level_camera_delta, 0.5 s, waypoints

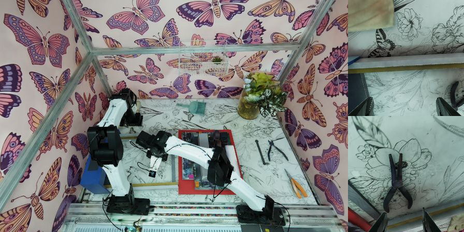R -115 811 397, -14 95 27, -97 -19 17, 44. L -253 753 552, 0 99 13, 100 0 -2, 74. Camera 885, -3 77 63, 100 4 0

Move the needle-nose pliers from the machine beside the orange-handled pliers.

R502555503500499500501 L500500500500500500499
